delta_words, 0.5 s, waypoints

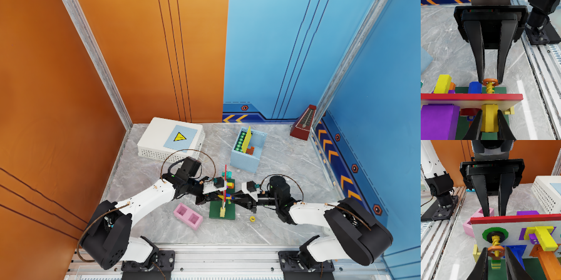R 92 759 326, -98 18 8, 8 2 100, 22. L 32 756 331, 81 58 -6, -7 0 -100, 18. Camera 900, 0 77 64, 100 0 0

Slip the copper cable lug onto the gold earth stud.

R left 3 down 1 away 1 tipaway 0 close 22 L right 0 close 18
